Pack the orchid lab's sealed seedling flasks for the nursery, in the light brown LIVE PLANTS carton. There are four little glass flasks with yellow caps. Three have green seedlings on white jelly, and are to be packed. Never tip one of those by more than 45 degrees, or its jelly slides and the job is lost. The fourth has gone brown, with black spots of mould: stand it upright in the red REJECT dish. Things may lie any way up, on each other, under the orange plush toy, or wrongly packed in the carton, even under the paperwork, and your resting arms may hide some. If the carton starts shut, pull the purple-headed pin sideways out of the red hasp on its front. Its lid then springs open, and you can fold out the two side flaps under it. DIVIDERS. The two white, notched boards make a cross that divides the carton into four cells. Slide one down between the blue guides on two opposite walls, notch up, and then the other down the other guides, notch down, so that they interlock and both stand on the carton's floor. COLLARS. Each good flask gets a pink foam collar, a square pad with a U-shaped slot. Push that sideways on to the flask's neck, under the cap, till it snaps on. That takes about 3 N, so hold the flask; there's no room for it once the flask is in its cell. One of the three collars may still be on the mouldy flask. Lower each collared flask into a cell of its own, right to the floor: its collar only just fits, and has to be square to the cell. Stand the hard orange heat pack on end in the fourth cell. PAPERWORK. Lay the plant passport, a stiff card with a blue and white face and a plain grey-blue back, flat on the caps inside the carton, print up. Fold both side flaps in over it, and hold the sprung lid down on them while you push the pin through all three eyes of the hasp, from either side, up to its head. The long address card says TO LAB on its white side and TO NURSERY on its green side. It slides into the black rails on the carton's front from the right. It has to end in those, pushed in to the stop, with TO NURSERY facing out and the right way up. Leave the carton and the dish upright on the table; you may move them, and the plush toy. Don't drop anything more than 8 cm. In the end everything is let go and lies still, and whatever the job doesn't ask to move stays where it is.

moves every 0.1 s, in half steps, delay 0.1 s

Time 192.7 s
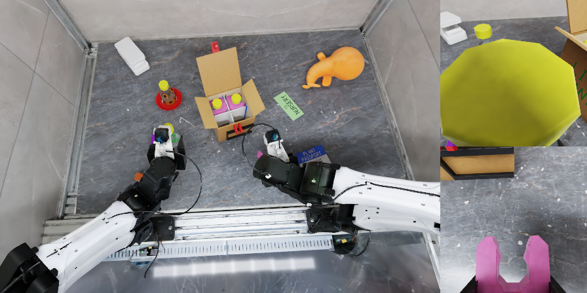C570 R534676295474583549589500546053 L466673319519539590598500480050

R421456406504404507490 L590428460506604500490
R427488440502426508490 L593416461510604497490
R427514469502446508490 L593404463514606492490
R437532497502466508490 L591414462523608492490
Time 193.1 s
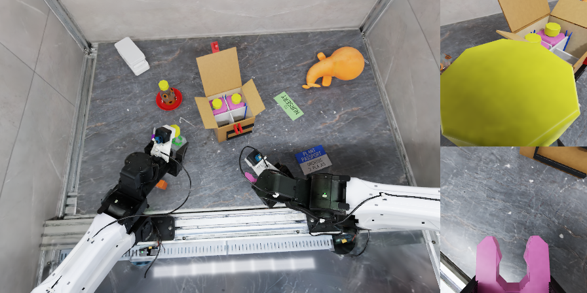C570 R527675287462584539570499571053 L472669315549543576585497447050

R451546510502480506490 L587426461528610490490
R466534512500488508490 L583454462533610491490
R470516511501492512490 L579472465538610489490
R472498504502492514490 L574488462535606486490
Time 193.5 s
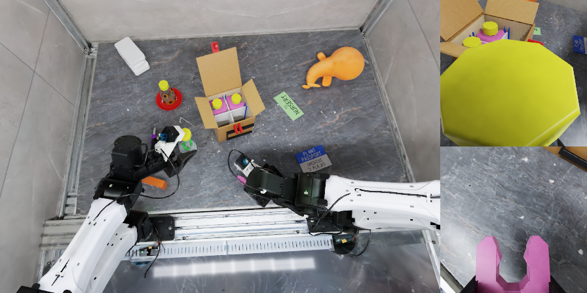C570 R524684288463586536566497575053 L481672310578545545553492416050

R476494503502494514490 L570494459535604484490
R482492501501494512490 L563492459534598482490
R485490500501496510490 L560494456531594479490
R487492499501496510490 L554500456523588479490
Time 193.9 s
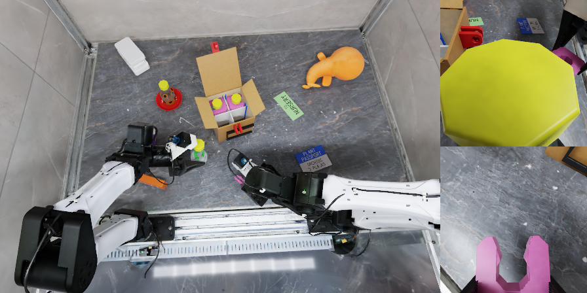C570 R522683289461585536565498576053 L488679305590544507512492401050

R487492499501496510490 L549504455517582479490
R487492499501496510490 L545506467512570478490
R487492499501496510490 L542508473510562478490
R487492499501496510490 L545510477507550479490
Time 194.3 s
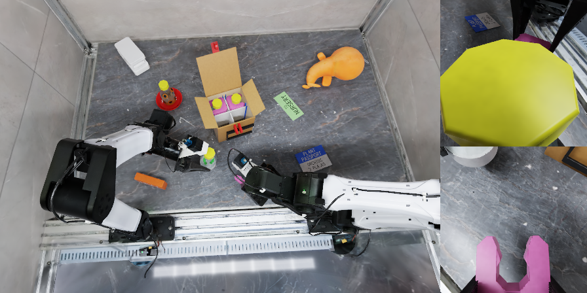C570 R522683289460584536565498576053 L495686302586543471470495405050

R489492499502496508490 L548512480507538481490
R492492500502496506490 L552514485501520481490
R494492500 L556518492497508482490
R496494501 L554518501495500483490
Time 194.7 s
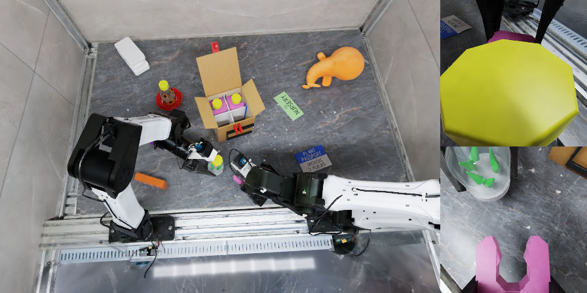C570 R521683288458583536564499577053 L500691299582542461458498409050

L553516504495498483490
L547512503493496483490
L543510504493498483490
L532510503495498483490
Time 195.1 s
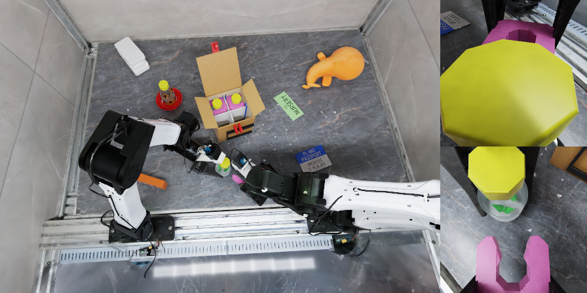C570 R520682289457583536563500577053 L506697300582542462459498409050

L526510503497500482490
L518504499497500482490
L515502496496502487490
R487494506501500502490 L512502492497502488490
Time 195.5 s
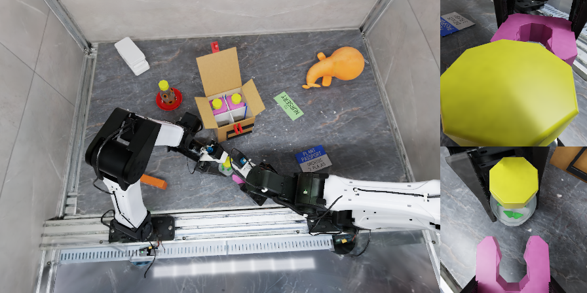C570 R520682289457583536563500577053 L507698301584539463460500408050

R471488515499498504490 L510502493495502491490
R472494518501500502490 L510502491496502493490
R471500521500500500490 L508502491496502493490
R477500513 L508502491496502493490
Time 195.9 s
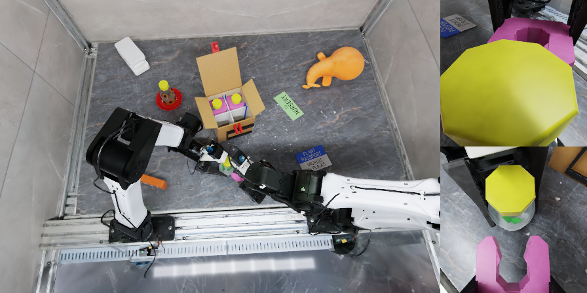C570 R519683291458583536564500577053 L508698301585537463460500408050

R482496509 L508502491496502495490
R483490505 L506502492
R482490503 L503502495
R482490503
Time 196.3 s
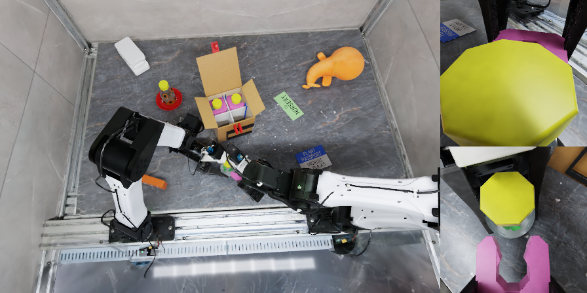C570 R519683291458584536564499577053 L509698300586535462459500409050

R483490505
R484492502
R492496502
hold
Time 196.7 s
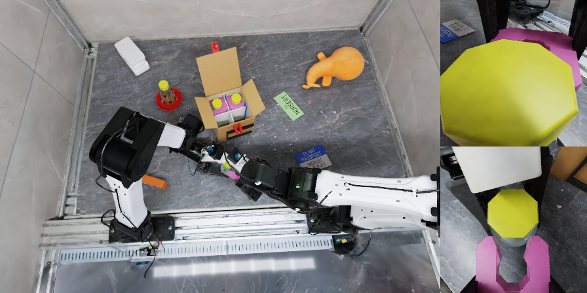C570 R517682292457583536564500577053 L509698300586535462459500409050

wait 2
R497500503
R494500508
R491498511
R489498513502500499490
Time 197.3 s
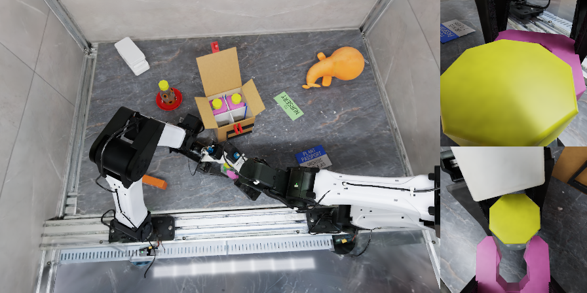C570 R516682293457583536564500577053 L509698300586535462459500409050

R492498509
R495498505
hold
hold
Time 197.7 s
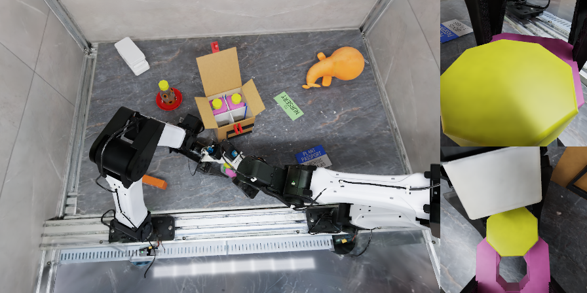C570 R515682293457583536563499577053 L509698300586535462459499409050

R497498503
R493498506
R487498512
R478498519
R472498525
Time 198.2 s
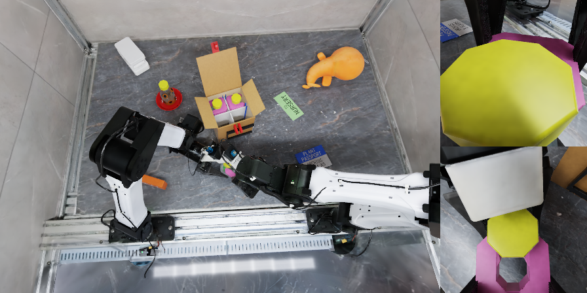C570 R514682294458584535563499578053 L508698300586535463460499408050

R465498529
R457498533 L505500495
R452498536504502507490 L506500492
R468498526 L507500494
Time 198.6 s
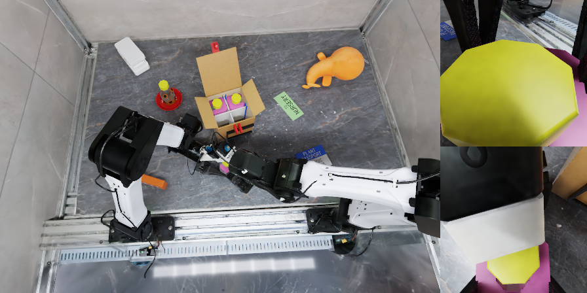C570 R509682299458583536564499577053 L508698300586535462460499408050

R482498516 L505500495
R486498510
R488498510
R488498510
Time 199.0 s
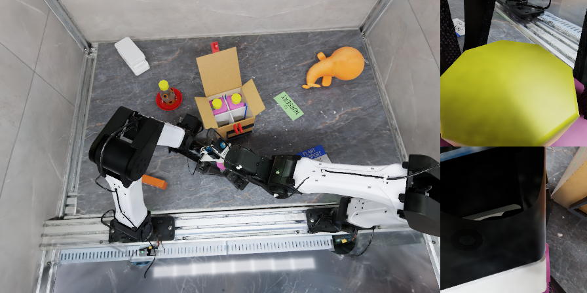C570 R508682299459584535564499577053 L508698300586535462460499408050

R488498510
R497498503
R505498495
R505498495
R503498495
R503500495
R503498495
R505500496
R505500496
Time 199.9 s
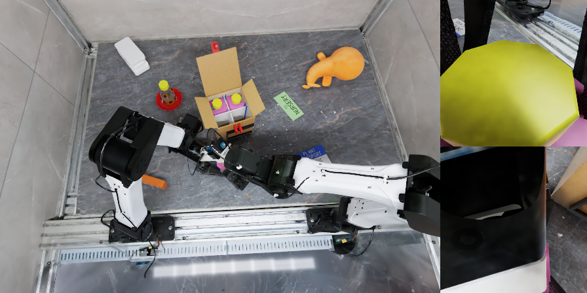C570 R508682299458583536564499577053 L508698300586535462460499408050

R506498498
R506498498
R504498499
hold
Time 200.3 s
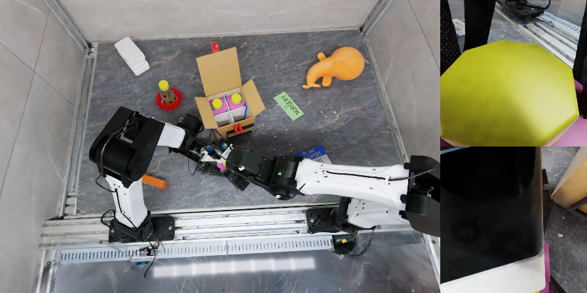C570 R509682299457583536563499577053 L509698300586535462460499408050

hold
hold
hold
R502498499500502500516 L498500501502502499525
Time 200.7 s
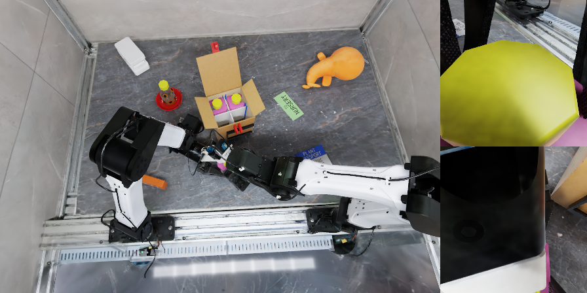C570 R509682299457583536564499577053 L509698300586535462460499408050

R500498500500502500516 L498500501502500499525
R500498500500500500515 L498500501502500499522
R501502496 L496494509
R501502496 L498490515501496496500
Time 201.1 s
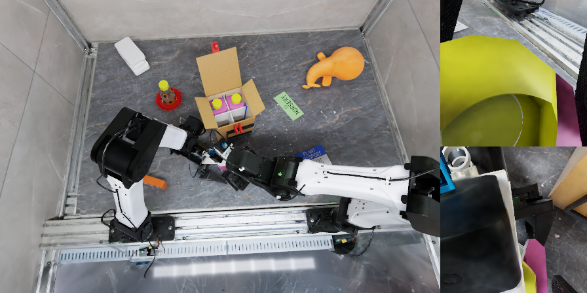C570 R509681299457582538565498576068 L509699298584537460458498409073

R503502495 L499490513
R503502495 L499490513
R501502496 L501490512
R503504495 L503490510
R503504495 L504492507
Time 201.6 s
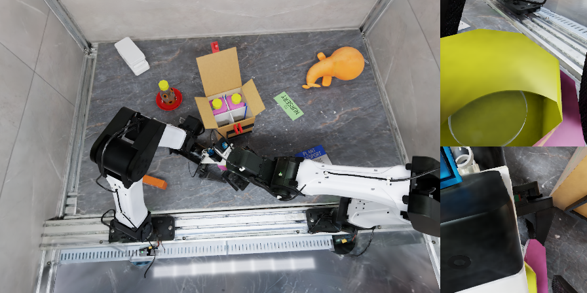C570 R509681299457582537564499577068 L509699299584537461459498409073

R503504497 L504492505
R502504499 L503494503
L501494502
hold
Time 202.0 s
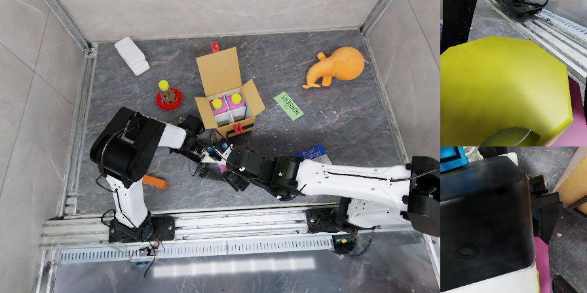C570 R509681299457583536564499577068 L509698299585536461459499409073

hold
hold
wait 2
R525498485499502496500 L493498504
R551494467498504492500 L487498512
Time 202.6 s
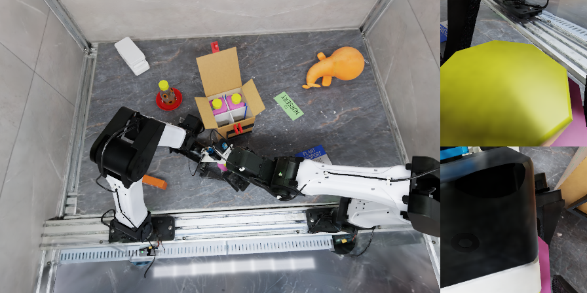C570 R509682298457583536564499577068 L509698300585535461459500409073

R563486457500504494500 L477496513
R560482456501504498500 L471498506
R542492473501506498500 L465504495495502504500
R528504490501508496500 L462508492493504504500
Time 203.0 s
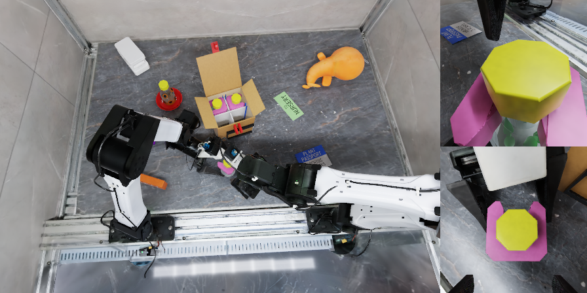C570 R516677292456583536562499578068 L506695304586535464460503408073

R509508502499506496500 L462512496491504507500
R498506507500504500500 L460516499492504509500
R502492501 L459508501494500510500
R508478498500504500500 L459500501497498511500
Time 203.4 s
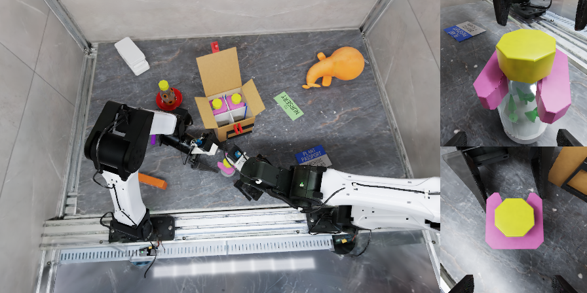C570 R517677292457583536563499578068 L501694307587534465461504408073

R518452491501504496500 L456494500489488520500
R528424488501506496500 L456488500482480524500
R520406488496504495500 L454480507479472529500
R518410489490502493500 L451480512478466531500
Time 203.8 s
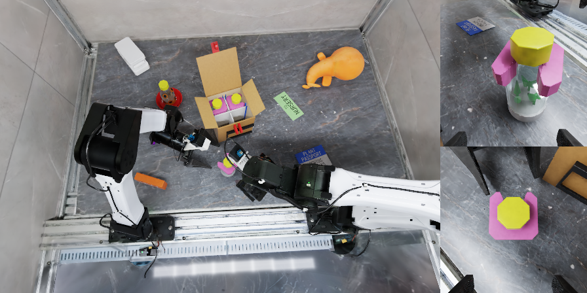C570 R519667290457583536563499578068 L494690310588538472470500405073

R496454509480498474500 L445486520474460534500
R480498524472494460500 L441490525473454537500
R459536545468494455500 L430492532470446540500
R452552549467494457500 L423494536467438545500
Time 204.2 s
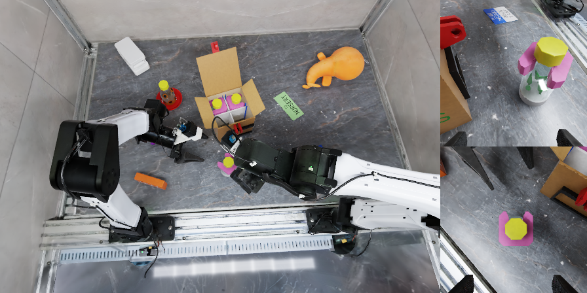C570 R512660295467590528563499578068 L486684315587547489493489401073

R464548533475494470500 L415486545469434544500
R473538520484496482500 L412478550469432546500
R494534502491496490500 L432490538473446537500
R499530498494498493500 L454502528477460527500
